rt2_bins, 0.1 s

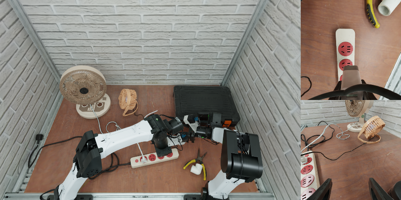R 320 -198 117, 30 92 -24, 95 -31 -2, 57. L 203 -118 112, 1 -17 -99, -97 -23 3, 26. Camera -110 -55 881, 63 0 -78, 0 -100 0

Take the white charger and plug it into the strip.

0 128 128 128 128 128 128 92 128 128 126 128 128 128 254
